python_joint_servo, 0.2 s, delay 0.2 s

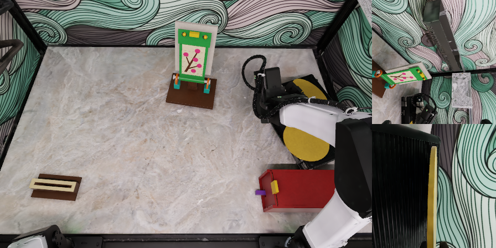R joints 12 107 60 -9 59 -37, 419 -365 117, 46 -78 -42, 19 -37 91, 10. L joints 16 69 92 -46 45 -58, 321 270 453, 82 -51 -26, 8 -35 93, 73. Camera 11 -5 708, 47 -1 -88, 0 -100 1
right.servo_j([0.212, 1.861, 1.047, -0.154, 1.031, -0.644])
right.gripper.move(0.010)
left.servo_j([0.285, 1.200, 1.597, -0.797, 0.792, -1.020])
left.gripper.move(0.073)

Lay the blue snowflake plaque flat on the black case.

right.servo_j([0.230, 1.924, 1.018, -0.113, 1.039, -0.614])
right.gripper.move(0.020)
left.gripper.move(0.074)
